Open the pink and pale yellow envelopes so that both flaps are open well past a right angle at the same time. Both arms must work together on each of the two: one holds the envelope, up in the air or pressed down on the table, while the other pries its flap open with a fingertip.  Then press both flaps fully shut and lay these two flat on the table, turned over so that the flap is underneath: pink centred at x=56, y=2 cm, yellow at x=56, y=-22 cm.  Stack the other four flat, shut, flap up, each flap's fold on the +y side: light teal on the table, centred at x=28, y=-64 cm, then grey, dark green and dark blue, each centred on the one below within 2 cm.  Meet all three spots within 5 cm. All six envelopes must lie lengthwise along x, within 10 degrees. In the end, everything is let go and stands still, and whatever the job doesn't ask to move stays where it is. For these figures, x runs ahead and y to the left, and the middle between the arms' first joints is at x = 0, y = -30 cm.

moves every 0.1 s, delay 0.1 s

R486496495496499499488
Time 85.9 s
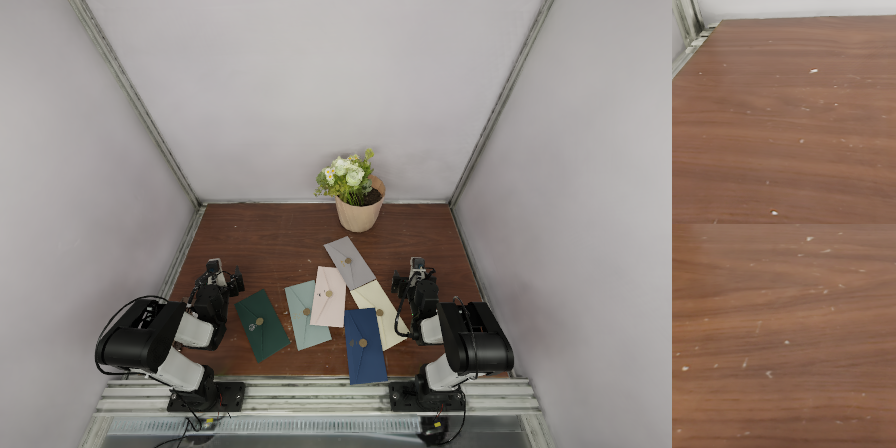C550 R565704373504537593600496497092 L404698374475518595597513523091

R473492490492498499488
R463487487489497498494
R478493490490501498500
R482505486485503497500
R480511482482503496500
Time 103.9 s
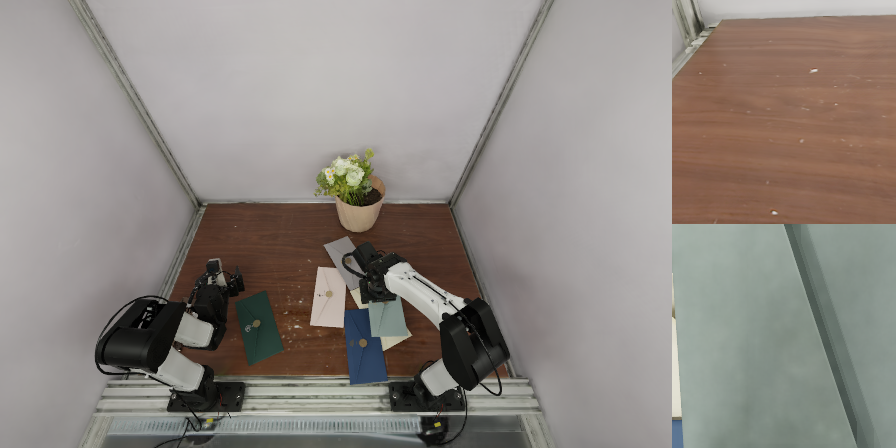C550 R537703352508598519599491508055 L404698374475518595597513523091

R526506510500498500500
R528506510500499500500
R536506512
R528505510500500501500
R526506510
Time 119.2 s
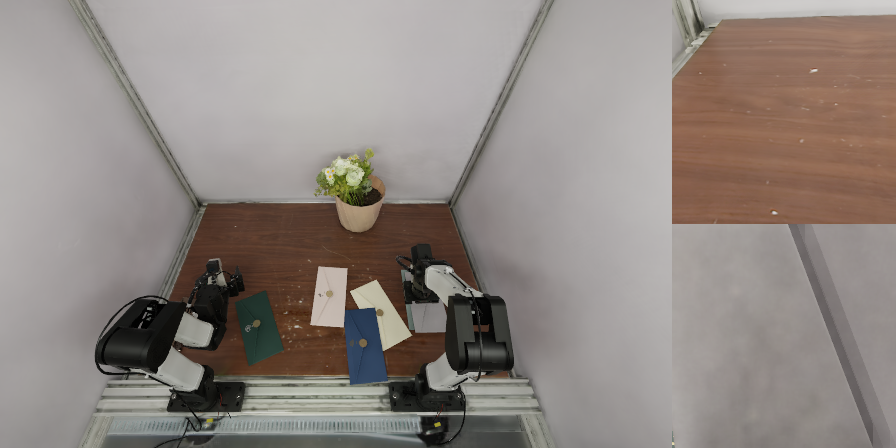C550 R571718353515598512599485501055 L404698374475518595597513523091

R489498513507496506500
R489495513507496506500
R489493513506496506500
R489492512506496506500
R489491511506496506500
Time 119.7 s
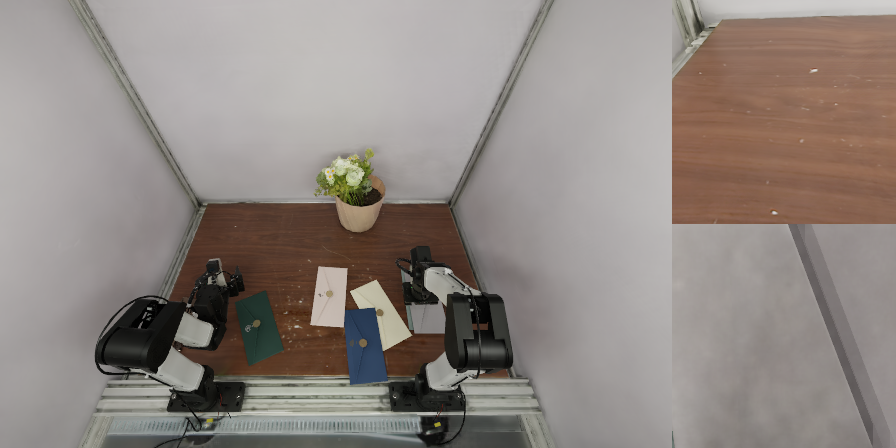C550 R571719354515598513599485501055 L404698374475518595597513523091

R489491511506496506500
R489491511505496506500
R490491510505496506500
R491491509505496505500
R492492507504497504500
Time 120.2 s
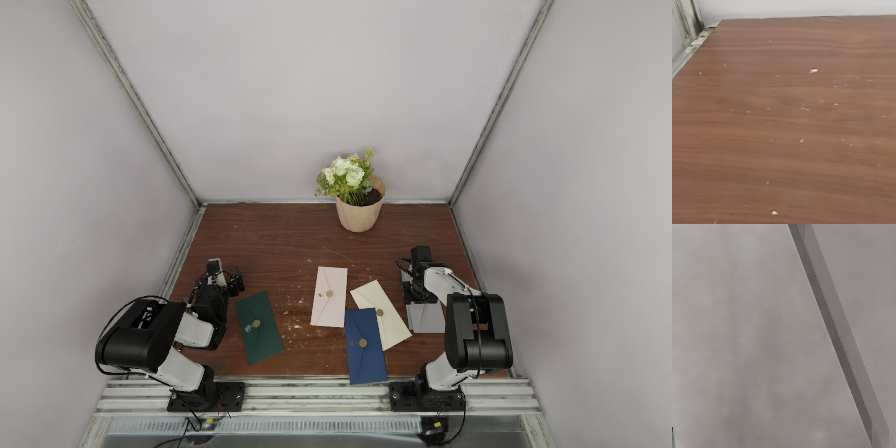C550 R569719355512598516599488503055 L404698374475518595597513523091

R496494506503499502500
R499496505
R501497504
R502497503
R502498502
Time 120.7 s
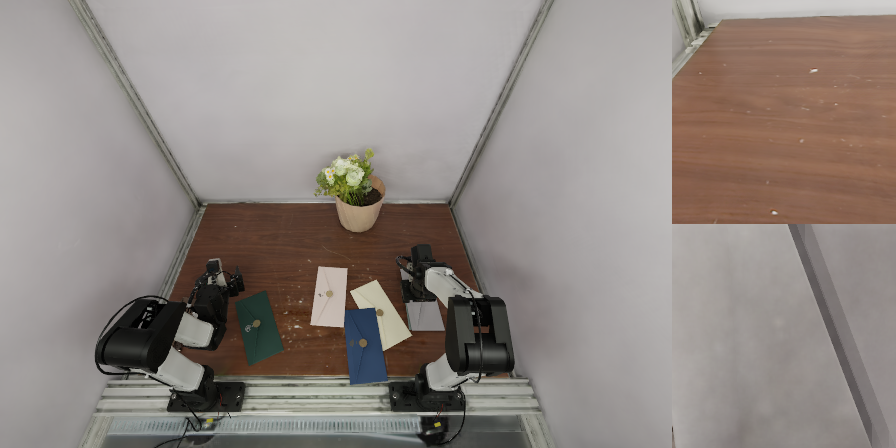C550 R568717356508598518600491504055 L404698374475518595597513523091

R502499501
R502499500
R502500500
R502500500
R502500500
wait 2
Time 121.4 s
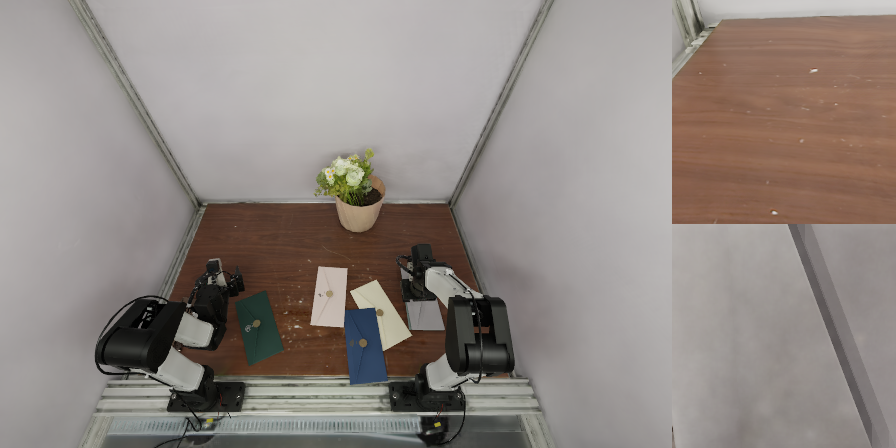C550 R568717357509598519599490504055 L404698374475518595597513523091

hold
hold
hold
R500500499499499500525 L497498503496500498460
R500500499499499500525 L494496506493500497460
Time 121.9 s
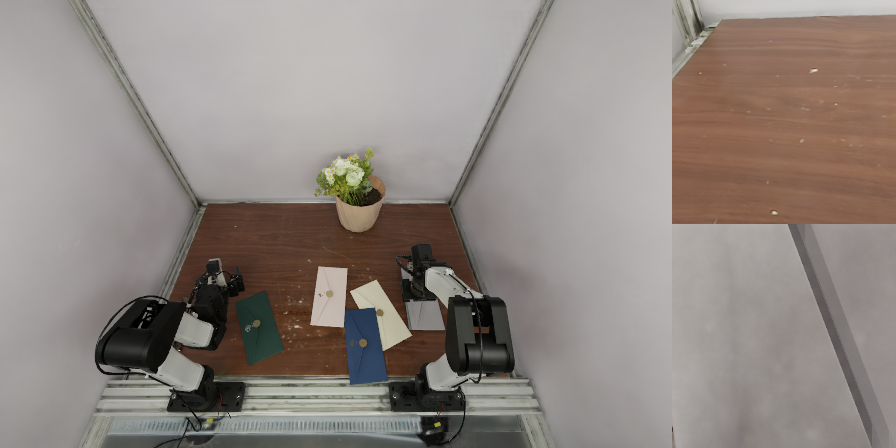C550 R568717357509598519599490503065 L404699373475519595596514522073

R500489499500499500515 L491492509490500496460
R500479499 L490495510487501494460
R488471495 L492504507483502494460
R477469491499497501500 L493510505481502493476
R478482486497498501500 L497513501484502495495
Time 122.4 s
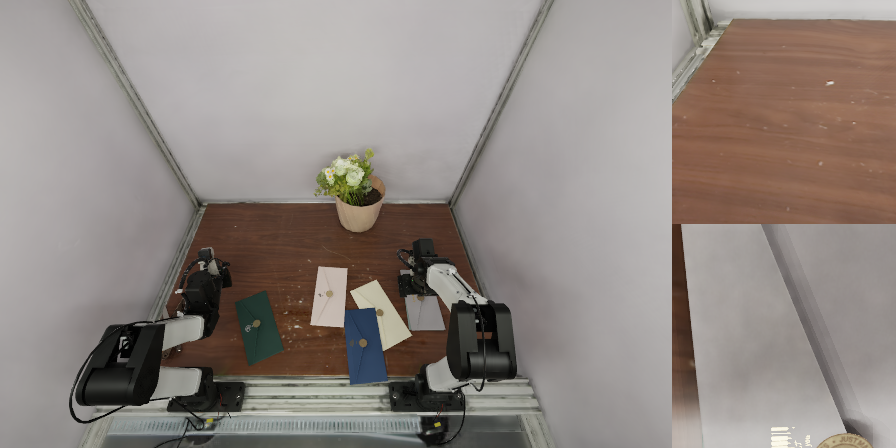C550 R566708359509597524599490504079 L399692378475529592597512523000

R473495482496498501500 L498511500487502495500
R468503481496499501500 L498507500489502495500
R460505481497497501500 L495500503490501495500
R469506482497499500500 L496494504494500496500
R472507482497500500500 L497493504494500496500
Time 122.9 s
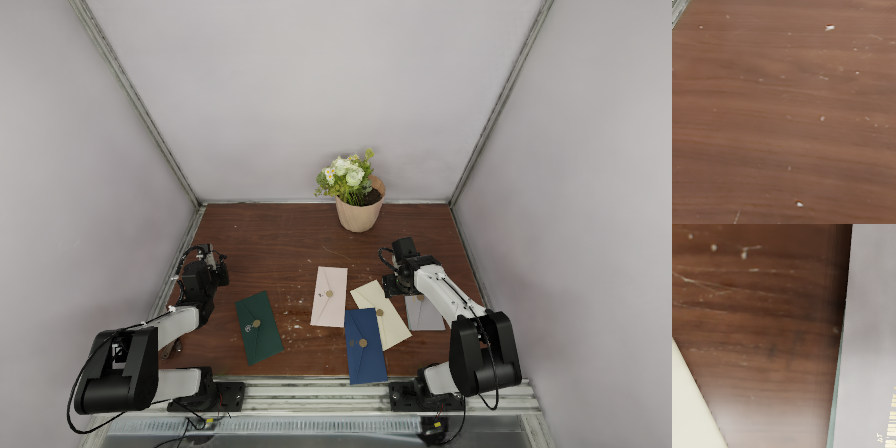C550 R552705357506597525599491511079 L397695379477542588597511520000

R470508481498501499500 L496496503493501495500
R463508480498499499500 L494494504492500495500
R472508482 L495494504494500496500
R475508484498501499500 L497496503494501496500
R472508485499501499500 L497498503492501496500
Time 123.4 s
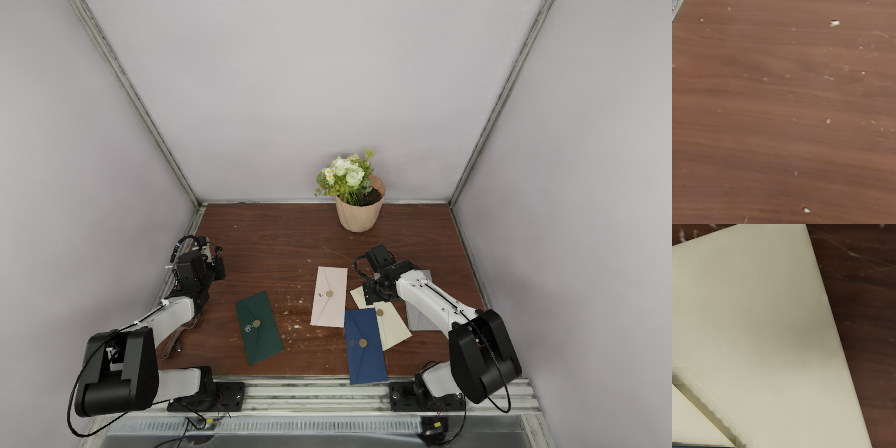C550 R537705352503596526598492516079 L396693381479549585598509519000

R465508485499500499500 L494497504492500495500
R472508488 L496497504493500496500
R472507492499501499500 L496501502492500496500
R469504493501501499500 L496503502491500496500
R462504491501499499500 L494500504490500495500
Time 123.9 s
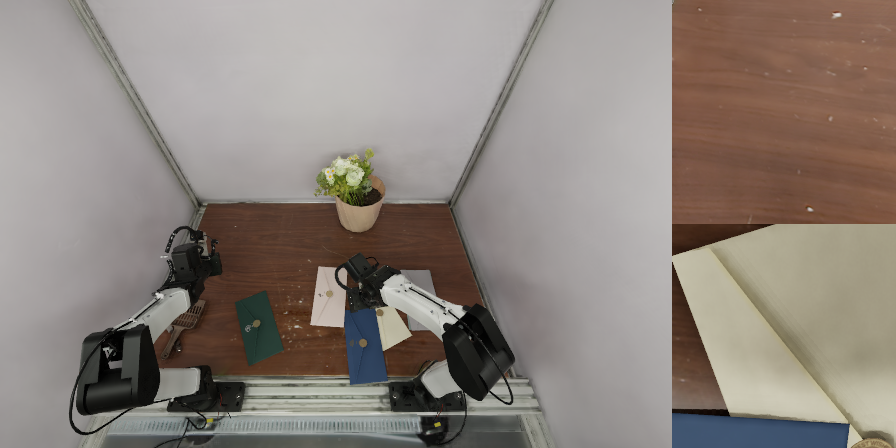C550 R524705348502596527598493519079 L394692383481556581598507518000

R470505492 L495499503492500496500
R471505494501500499500 L498501501495501497500
R469506494501500499500 L500504498496501498500
R462505493502499499500 L500504498497501498500
R469506493 L499503499
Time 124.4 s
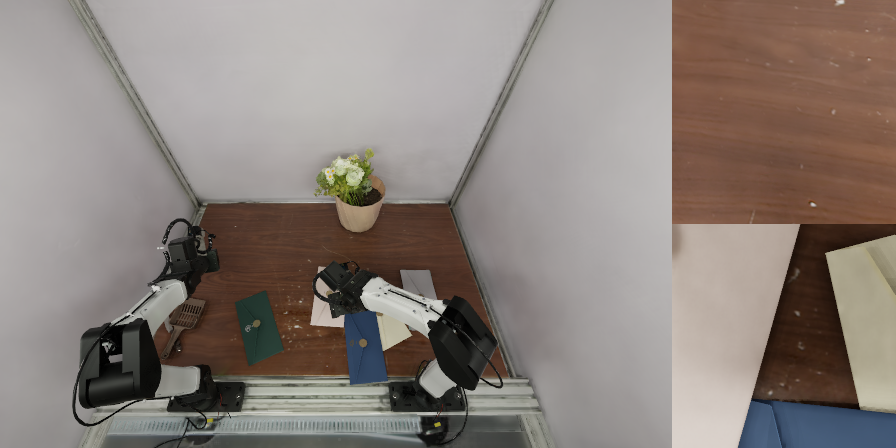C550 R509705344500596529597493524079 L393691384483561578598505517000

R471506494502500499500
R469506494502500498500
R462506493502499498500 L500498502
R470506493 L500497502
R473507493501499498500 L500498501
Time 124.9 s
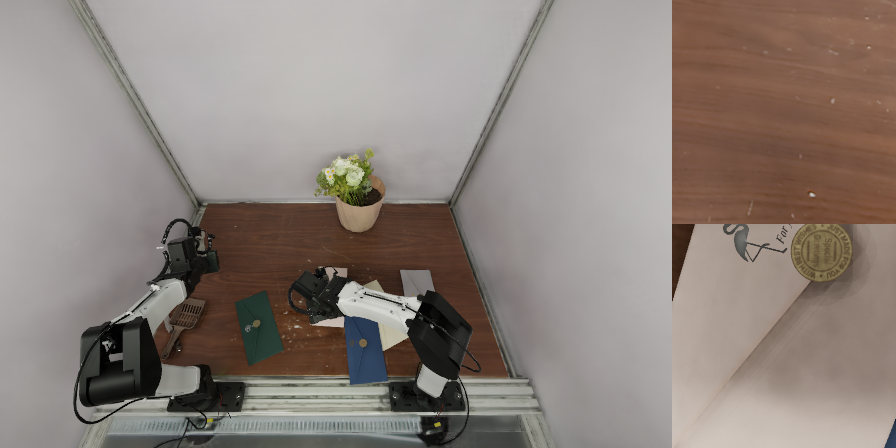C550 R491705341496595532596495529079 L393692384484562577598504517000

R472507493501499497500
R465508491502498497500
R473509491501498496500
R476509491501499496500
R475509492501499495500
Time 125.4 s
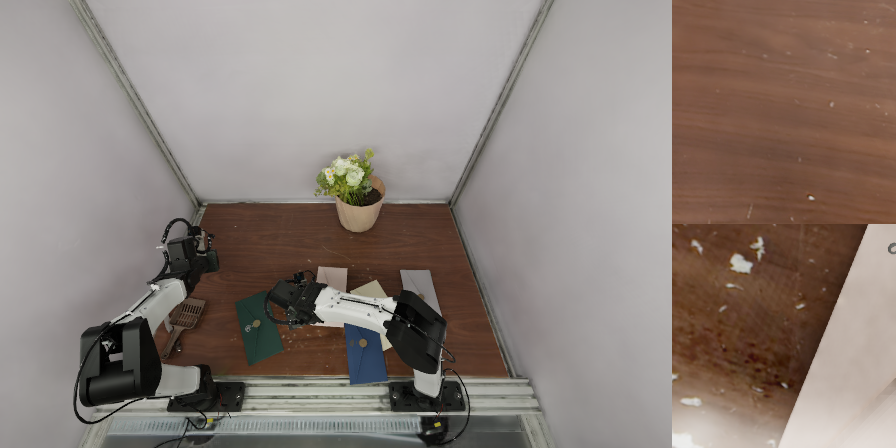C550 R478705338492594534595496532079 L393692384484562577598504517000

R467509491502498496500
R474510490501498495500
R476511490501498495500
R475511492501499495500
R469511491502498495500
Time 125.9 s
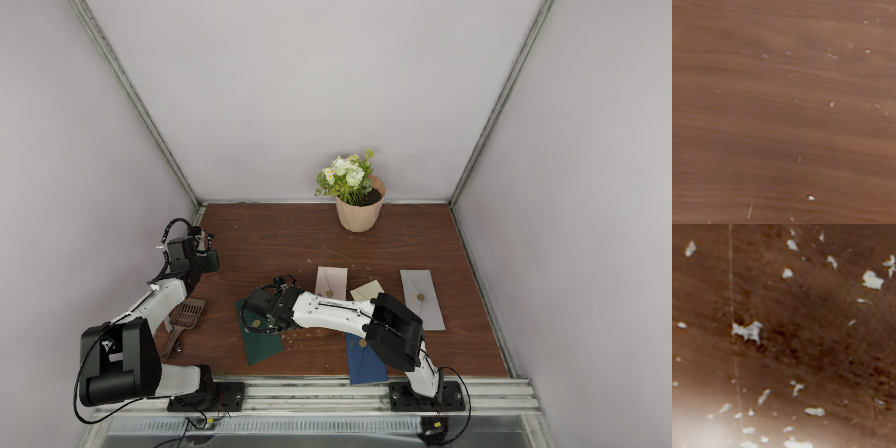C550 R463704335490593536593497536079 L393692384484562577598504517000

R477513491502498495500
R478514490502498494500
R476513491502498494500
R469512492502498494500
R477514491501498494500
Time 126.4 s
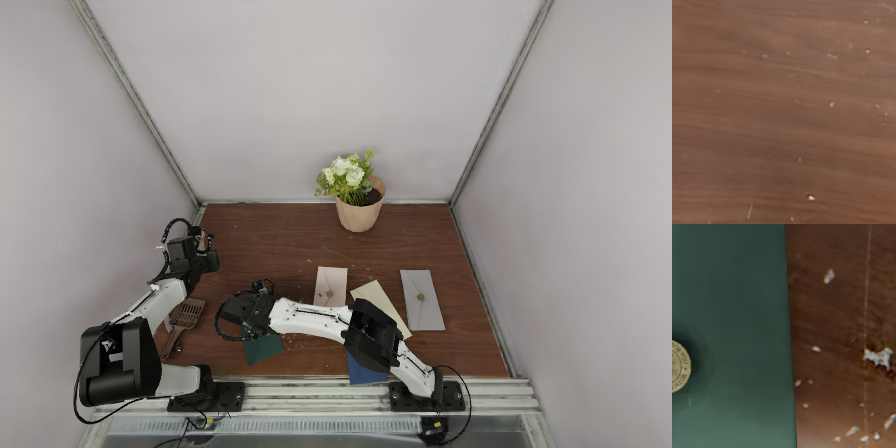C550 R448704332486591538592497539079 L393692384484562577598504517000

R485515492501498493500
R491516494501499492500
R490515495502499493500
R492516495501499493500
R496517494501499493500
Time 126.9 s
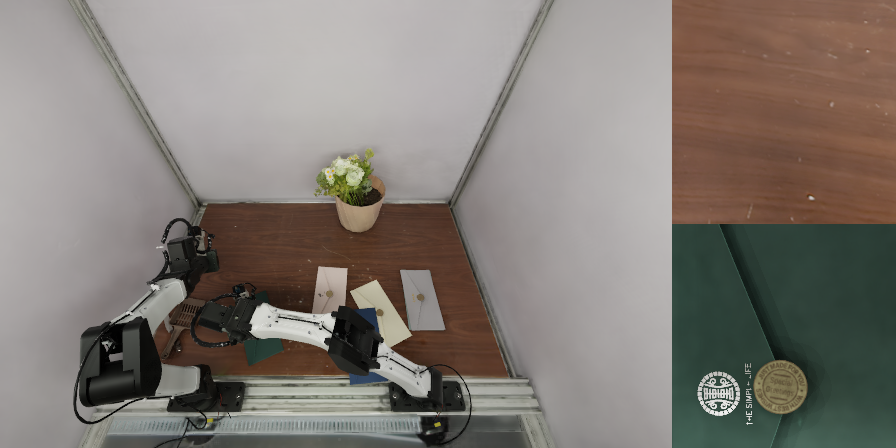C550 R436704330484591539591497542079 L393692384484562577598504517000

R498517495501499493500
R499517497501500493500
R499517497501500493500
R499517497501499493500
R500517496501499493500
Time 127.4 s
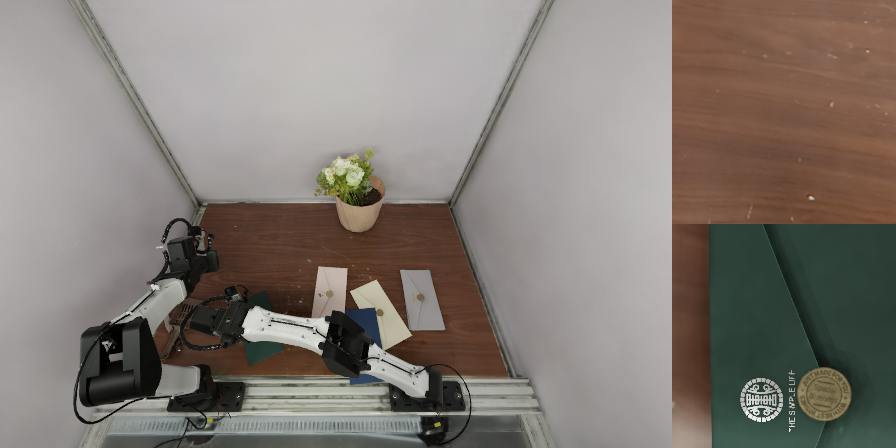C550 R432704329484590540590497543079 L393692384484562577598504517000

R502517496501499493500
R505517497501500493500
R507518498500500493500
R507518499500500493500
R506517499500500494500
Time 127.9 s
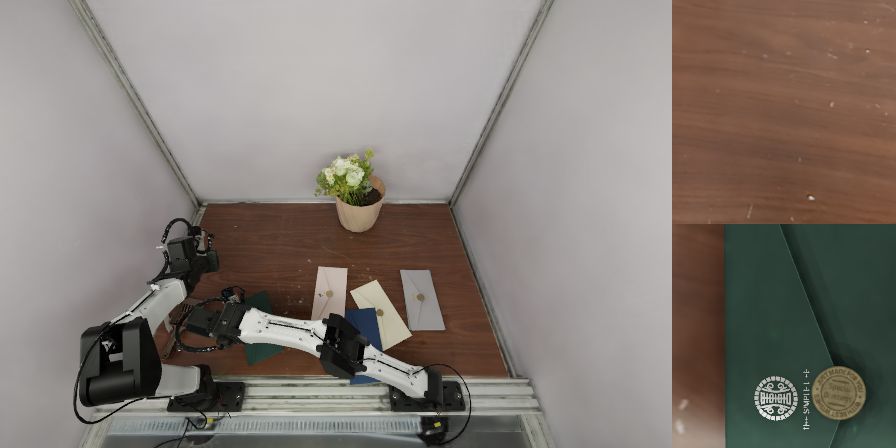C550 R430704328484590540590496544079 L393692384484562577598504517000

R506517499501500494500
R506515499500500495500
R504511499500500496500
R503506499
R502503499
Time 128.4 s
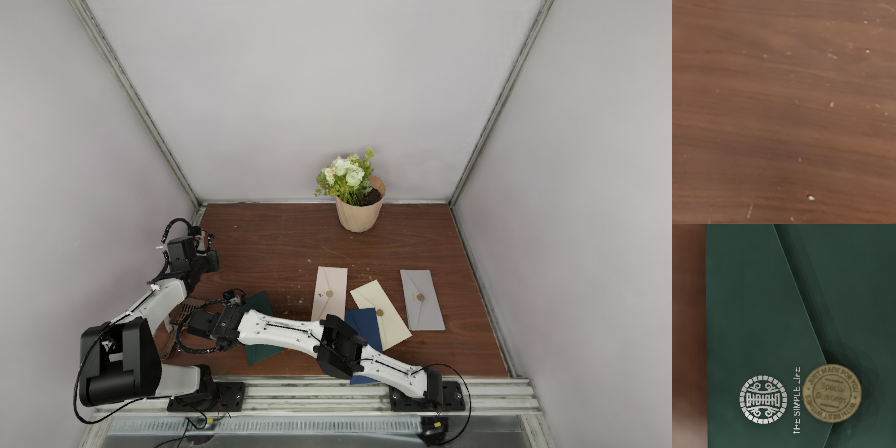C550 R432708328489591540589491544079 L393692384484562577598504517000

hold
R499497500
R499497501
R499497501
R499497501
R499497501
R499497501
R499497501
R499497501
R499497501
R499497501
R499497501
R499497501
R499497500
R499497500
R499498500
R496506507
R493514512
R492515511
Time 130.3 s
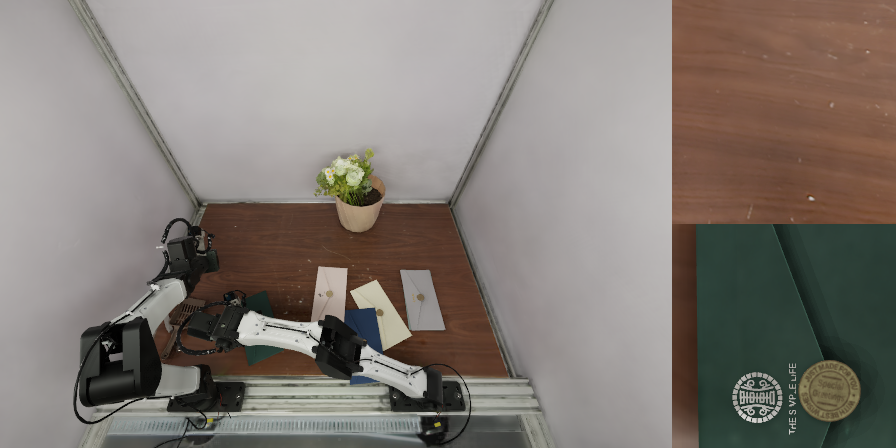C550 R431708328489591540590492544079 L393692384484562577598504517000

R493523512
R496531511500499497500
R497533509499498496500
R497530506499498497500
R498527504499498497500
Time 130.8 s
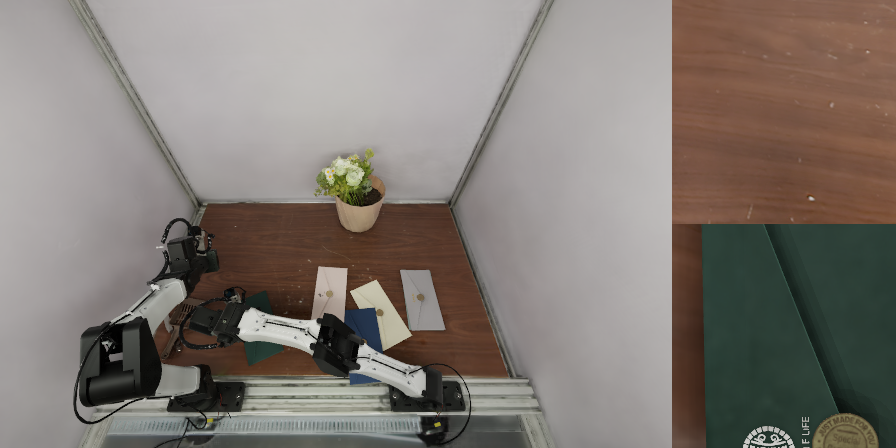C550 R429712332488590541590493543079 L393692384484562577598504517000

R499524502
R501526500499498497500
R504529499499498496500
R504527499499498496500
R502521500
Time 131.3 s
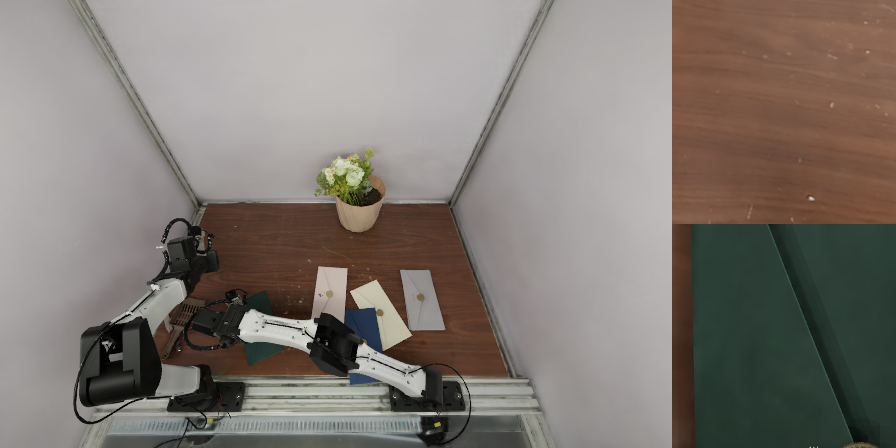C550 R429718333489591541590492543079 L393692384484562577598504517000

R500514500
R500512500
R502512500
R503512500
R503512500
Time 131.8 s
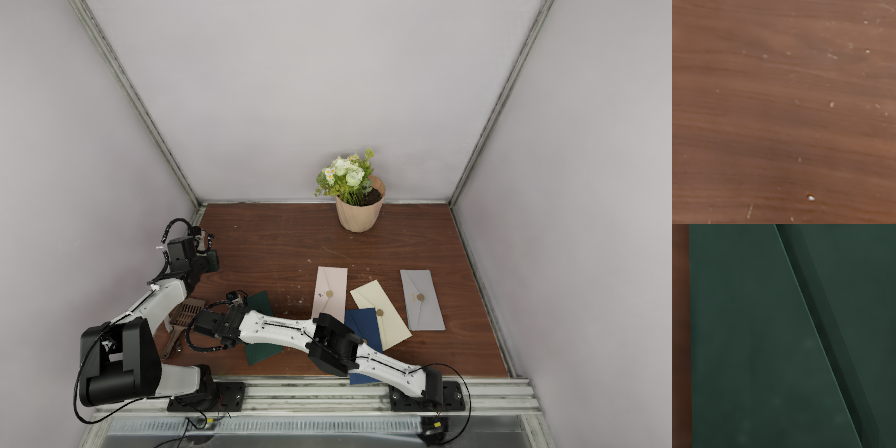C550 R428718333487590541590493543079 L393692384484562577598504517000

R504512499499499497500
R503511499
R503510500
R502508500
R502508500
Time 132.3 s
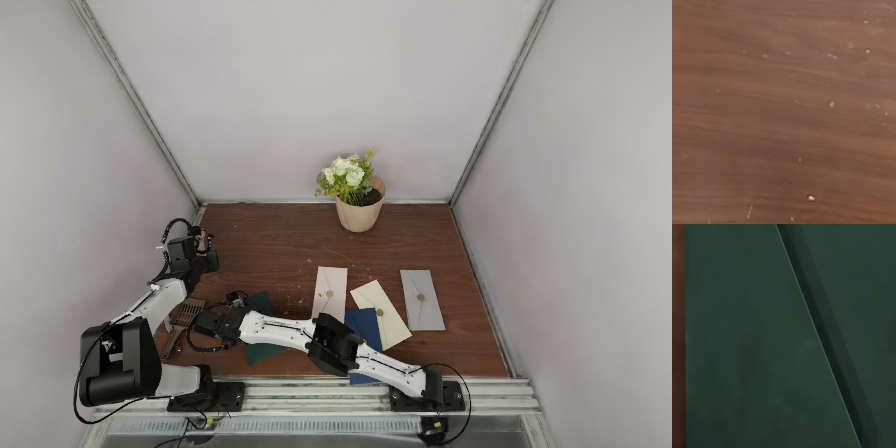C550 R429719333488591541590492544079 L393692384484562577598504517000

R501507499
R501505498
R501504499
R501504498
R501504498
R501504498
R501504498
R501504499
R501504499
R501504499
R501504499
R501504499
R501504499499500499469
R501504499499500499469
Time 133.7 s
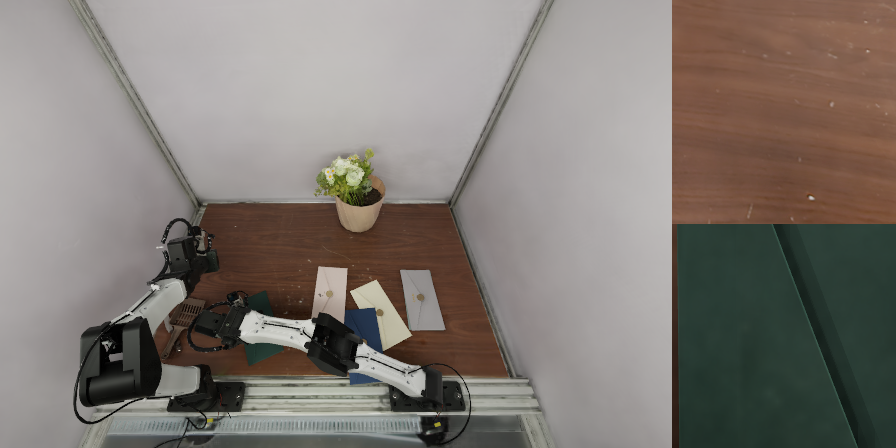C550 R429720333488591541590492544072 L393692384484562577598504517000

R504503499500500498484
R506502499500500497494
R506502499500500497494
R506502500500500497494
R506502500500500497504
R506502500
R506502499
R506502499
R506502499
R506502500
R506502500
R506502500
R509492498500500497506
R511482497
R515471496
